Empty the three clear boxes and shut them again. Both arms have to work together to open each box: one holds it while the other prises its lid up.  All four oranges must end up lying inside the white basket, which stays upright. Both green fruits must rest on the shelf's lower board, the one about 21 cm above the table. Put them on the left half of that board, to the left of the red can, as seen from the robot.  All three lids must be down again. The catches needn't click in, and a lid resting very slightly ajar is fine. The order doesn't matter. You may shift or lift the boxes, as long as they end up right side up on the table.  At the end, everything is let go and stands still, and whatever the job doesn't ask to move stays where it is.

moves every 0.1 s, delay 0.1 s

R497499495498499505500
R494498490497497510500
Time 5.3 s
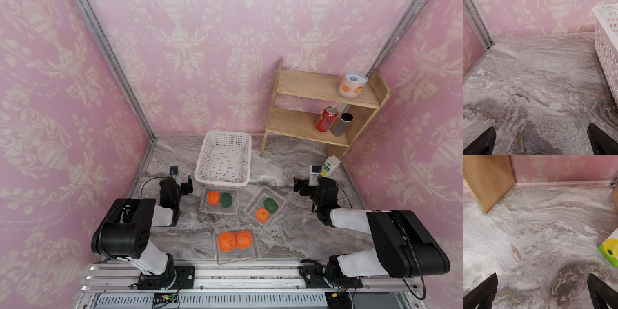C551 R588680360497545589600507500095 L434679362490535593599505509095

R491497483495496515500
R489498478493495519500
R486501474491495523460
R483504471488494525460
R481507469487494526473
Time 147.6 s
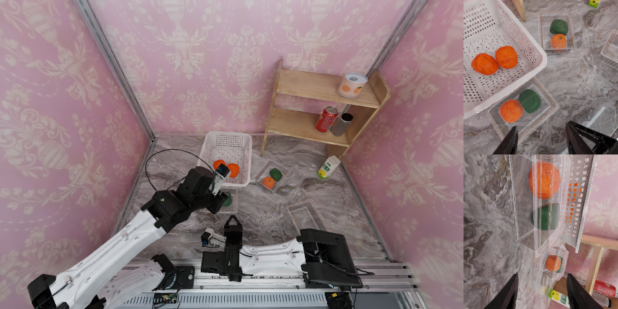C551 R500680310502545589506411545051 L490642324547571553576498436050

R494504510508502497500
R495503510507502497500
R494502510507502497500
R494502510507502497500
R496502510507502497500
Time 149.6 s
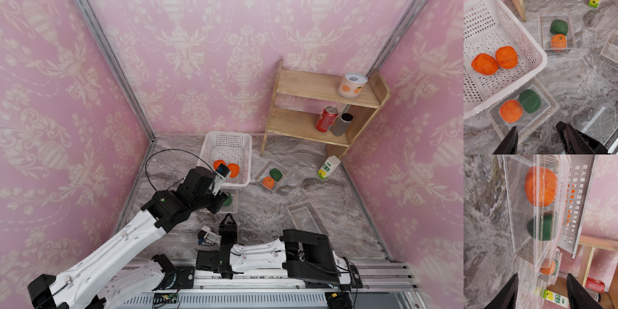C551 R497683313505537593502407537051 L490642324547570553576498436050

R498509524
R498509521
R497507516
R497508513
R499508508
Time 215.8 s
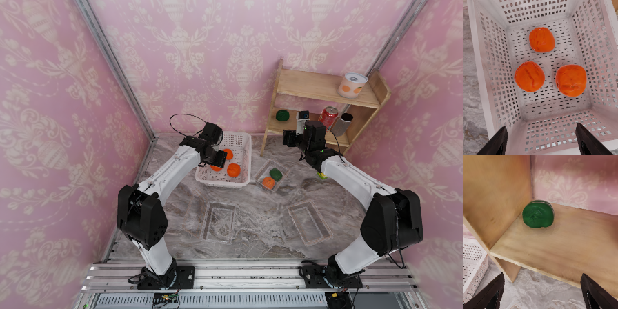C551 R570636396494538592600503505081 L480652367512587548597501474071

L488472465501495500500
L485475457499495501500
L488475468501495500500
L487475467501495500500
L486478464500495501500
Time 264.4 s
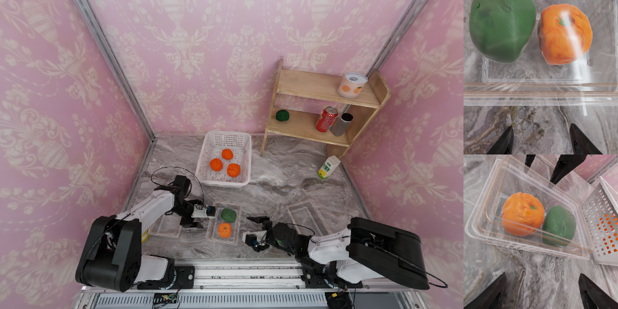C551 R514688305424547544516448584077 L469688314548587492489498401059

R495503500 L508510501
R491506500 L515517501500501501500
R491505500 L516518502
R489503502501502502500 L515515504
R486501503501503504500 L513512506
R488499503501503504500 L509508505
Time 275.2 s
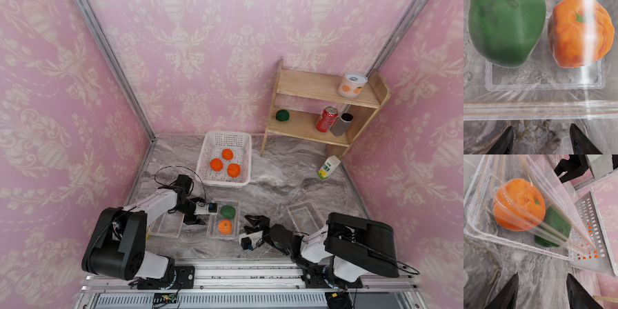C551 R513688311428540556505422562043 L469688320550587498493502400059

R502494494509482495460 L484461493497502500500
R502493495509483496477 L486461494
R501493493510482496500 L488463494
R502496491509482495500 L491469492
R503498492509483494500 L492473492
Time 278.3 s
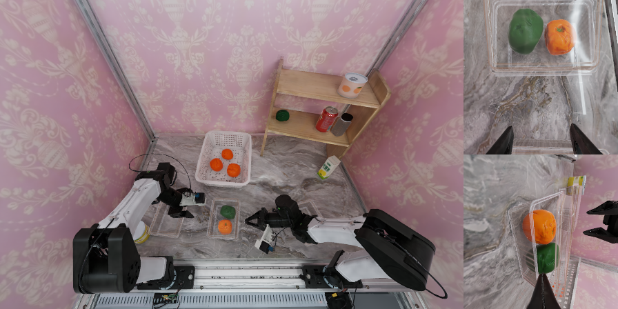C551 R513682310412546512456411512000 L460672320551586497495499400059

R483513500499495498500 L482487520504485497500
R479513498499497499500 L479485522503481496500
R476511499 L480484524503477496500
R474510499 L482483526503476496500
R480501502 L487483527503475496500
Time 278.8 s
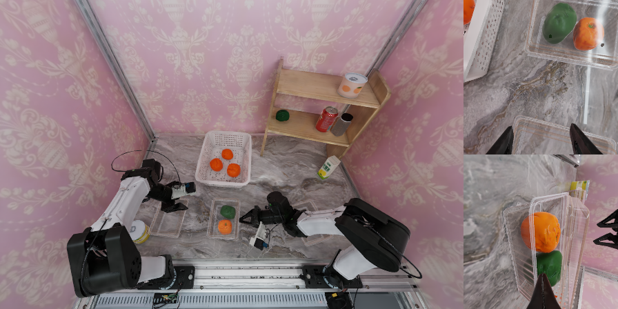C551 R505686311412547505454412510000 L451667328553584513520502402059

R485492504500503499500 L490480528504474497500
R490486504500503498500 L493478529504473497500
R492484503499503497500 L495477530505472497500
R491483501498503497500 L497477530505472497500
R491485500498503496500 L498478530504471498500
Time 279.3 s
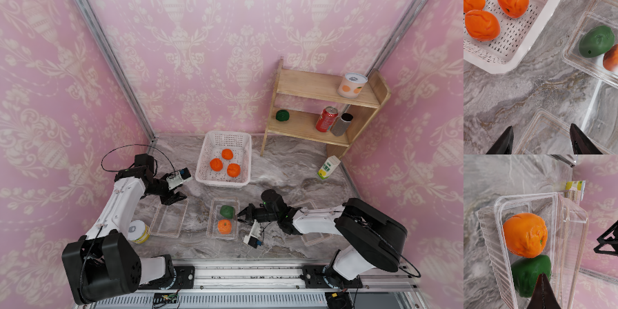C551 R501680312411546507455411508000 L449660336550581531550502413059

R490487499497503495500 L499478530504471498500
R489487499497503495500 L498477531505470499500
R488487500498503495500 L497477531506469499500
R487487500498503496500 L497476532506469499500
R486488500498503496500 L496475533507469499500
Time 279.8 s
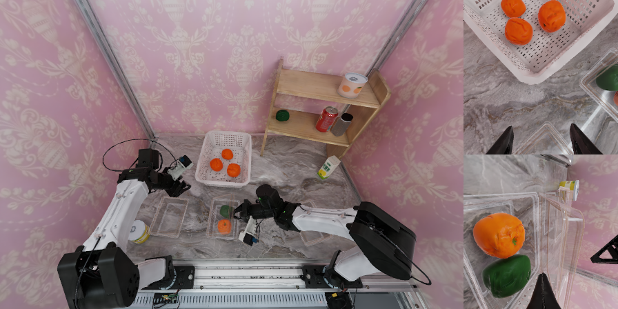C551 R496673313413549506452413509000 L451655344542579545573500432059

R486487500498503496500 L496474533508468499500
R484487500498503496500 L496474532508468498500
R484487501498503495500 L496473532509467497500
R483489500498503495500 L495472532510467497500
R482492501498503495500 L495472532511467497500
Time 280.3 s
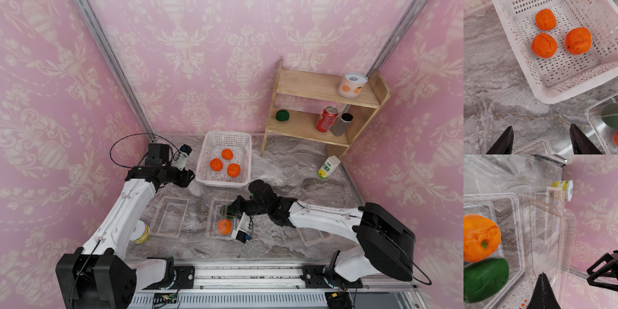C551 R489665313414550506451413508000 L454649351528577557591498459059

R481498500497503494500 L494475529510471497500
R480503501497503494500 L492478526510474497500
R480506501497503493500 L491485522508480499500
R479506501497503494500 L491489517507486500500
R478505502497503494500 L492491514506491501500
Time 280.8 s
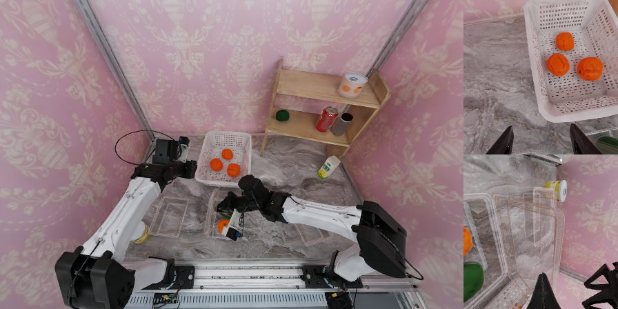C551 R482660314415552506449415508000 L455645356518573566598495479059

R477506502498503495500 L493490513506493502500
R477507502498503495500 L494490513506495502500
R476509501498503495500 L494491512506495502500
R483510501498503495500 L496492510505497502500
R484512501498503495500 L497495507504498501500
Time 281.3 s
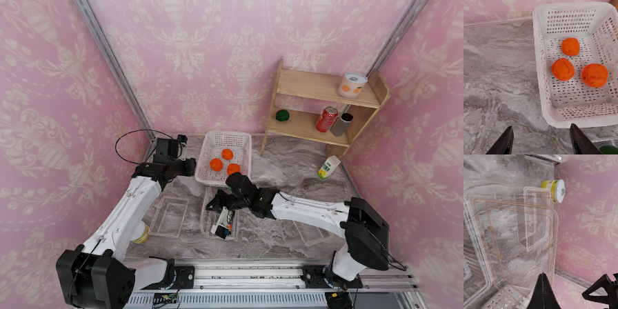C551 R474658315416554506446416509000 L453643358514572568599495484059

R486512501498503495500 L499497504
R483512501498503496500 L500499502
R487512500498503497500
R489512499499503497500 L501502499
R489511500499503497500 L501502498
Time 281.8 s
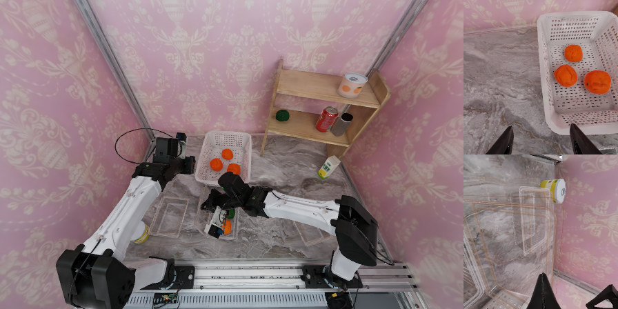C551 R469659315417556506444417509000 L453642359512569571599497486059

R487511500499503497500 L501502498
R487511501499503497500 L500502498
R487511500499503497500 L500502498
R490511500499502497500 L500502499
R492511500499502497500 L500502499
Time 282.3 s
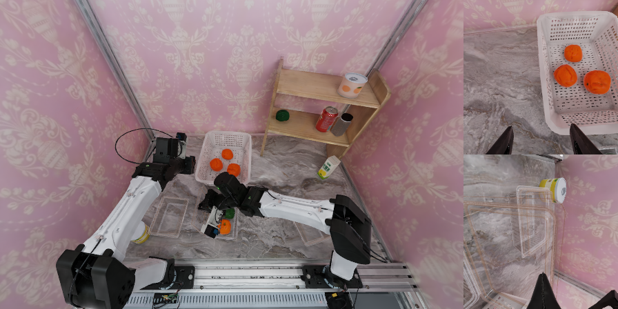C551 R466660315418557506444418510000 L453642359513569571599497486059

R494510499499502497500 L500502499
R495510499499502498500 L500502499
R495510499499502498500 L500502499
R495510499499502498500 L499502499
R496509499 L499502499
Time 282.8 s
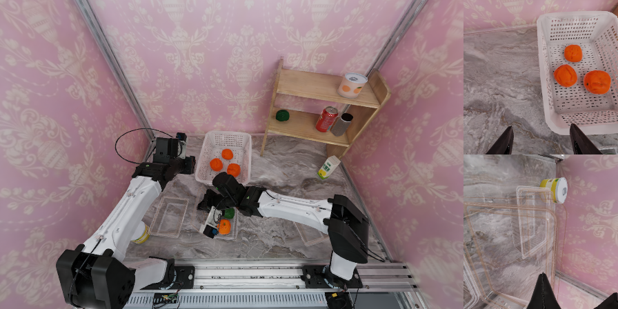C551 R465661315419558506443419510000 L453642359513569571599497486059

R497505501 L500502499
R499500502 L499502499
R499498502 L499502499
L499502499
L500502499
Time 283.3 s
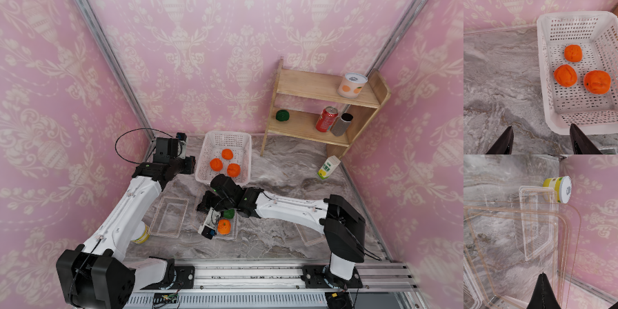C551 R465663315420559507442420512000 L453642359513569571599497486059

L500502499
hold
R511498499 L500502499
R522496498
R531496497
R536489495
R533480497498503501500 L506500494499504504500
R530479496495505500500 L512500488498508507500
R533480493489510497500 L520499480496514510500
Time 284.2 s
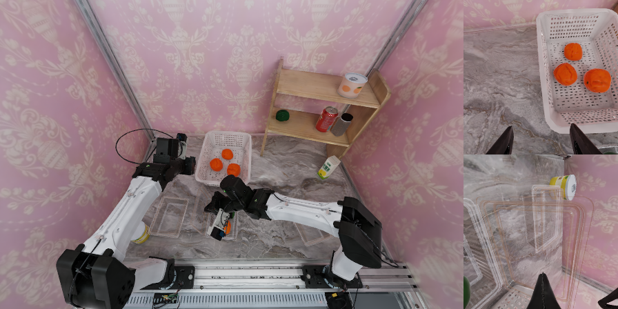C551 R473662314421560508441420514000 L454643358513570570599497484059

R540485492485515494500 L523497475496518513500
R546488493482519492500 L524494471497520514515
R549489494481521492500 L524490471498521515515
R550491494480522492500 L522487471499521514509
R551494494479523491500 L521487472499522514500
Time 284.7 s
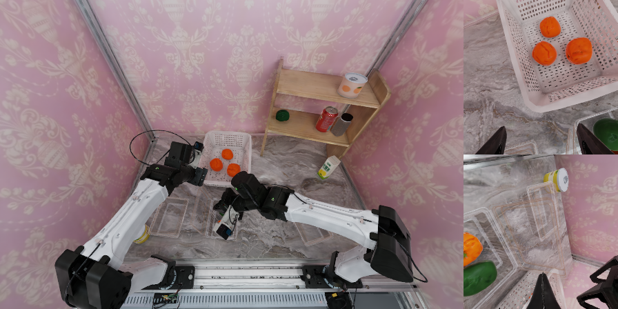C551 R485652312424564512444426536000 L465646349518578559591509461073

R551495493479524491500 L520489472499522514500
R551495492479524492500 L520491471498522514500
R551494492479524493500 L519493471498522513500
R551493492480525494500 L518494471497522513500
R550494491480525494500 L516497472497522512500
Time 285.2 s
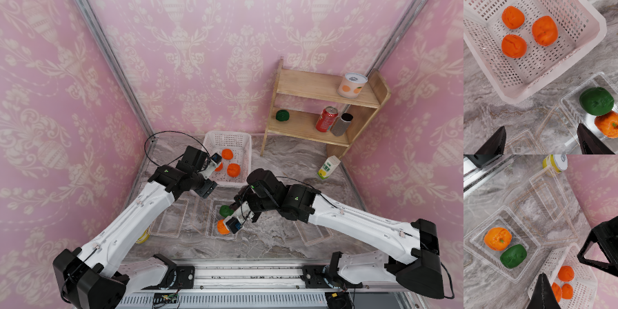C551 R501646310432571518456441568000 L476647337520586547571520433074

R549494490481525494500 L516499472496522512500
R548494491481525495500 L516504472494522512500
R547492492482525496500 L516507473493522512500
R545492492483526497500 L515512473492522512500
R543492492484526497500 L514514473491522511500
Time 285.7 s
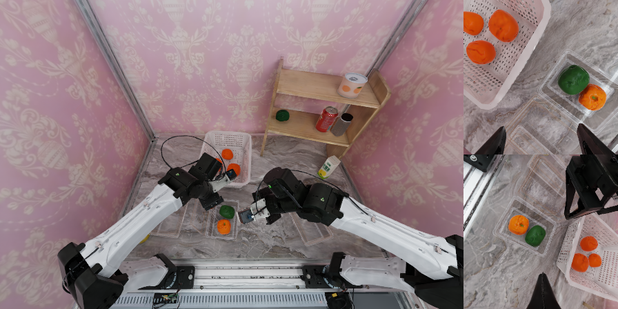C551 R516642307441578521477459588000 L484651325519592534546522414074

R541495491484526497500 L513517473490522511500
R539497492484526497500 L512520473489521511500
R537500493484526497500 L512524474488521511500
R536502493484526497500 L511527473487521510500
R534503493485526497500 L509533475486521510500
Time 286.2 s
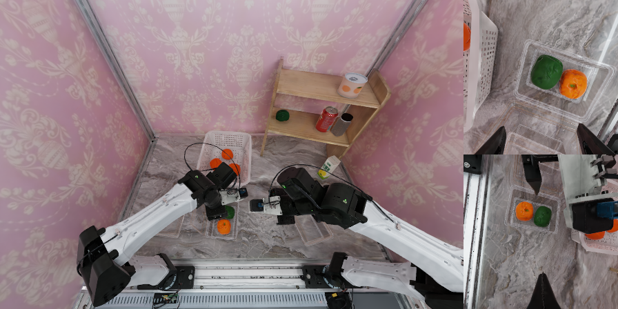C551 R527641305450583523505476597000 L490660317512598518518516403074

R532504493486526497500 L507536476485520510500
R525502494490520498500 L504527481488515507500
R525503495490520498500 L504524485489512505500
R525503495490521498500 L503520488491510504500
R522502496492517498500 L504517490492508503500
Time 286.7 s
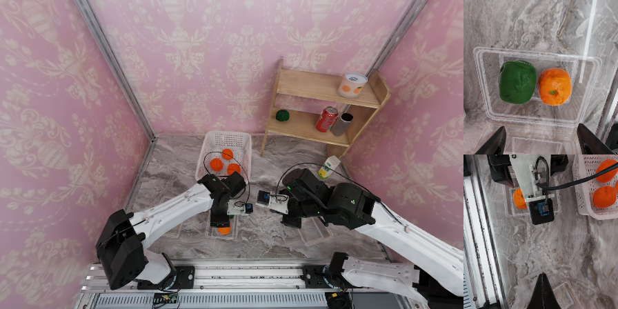C551 R534642304457587523527489596000 L491671312504600505501505400074

R522502495491519498500 L503511491494506502500
R523503495491519498500 L502504493496504500500
R521502495493517498500 L502501494497502499500
R520502495494516497500 L502501494498502499500
R519502495494515497500 L501500495
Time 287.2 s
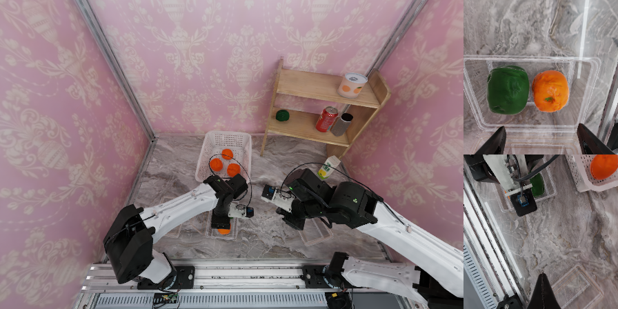C551 R538644303464591522547498588000 L492674311501600501496501400074

R519502495495515498500 L501500494
R517502495495513498500 L501499495
R518503496495513498500 L501499496
R519503496495513497500 L500499497
R517503496496511497500 L499499498
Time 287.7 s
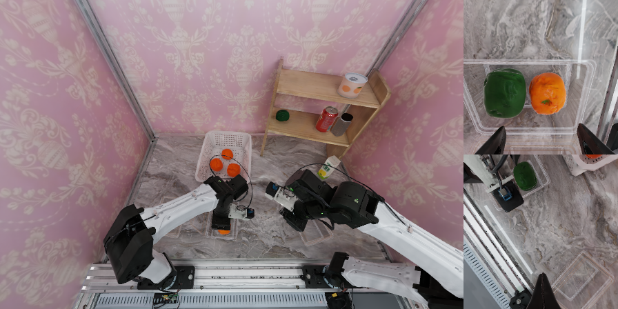C551 R542645303468592521560502580000 L493675310502600500495500400074

R513502496498507498500 L498499499
R511501496499504498500 L498499499
R510500497500503498500 L498499499
R510500496
R509500496
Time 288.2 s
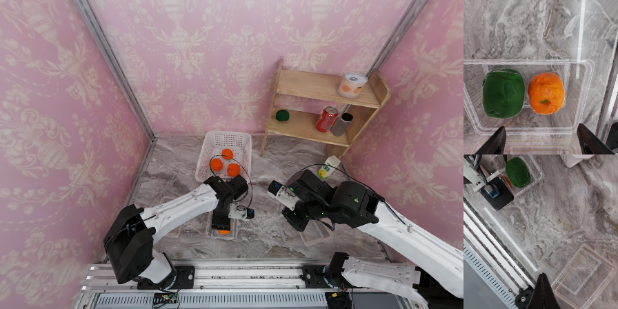C551 R544646303471593521566503575000 L492675310502600499494499400074

R508500497
R505501497
R503502499
R501503500
R501502500
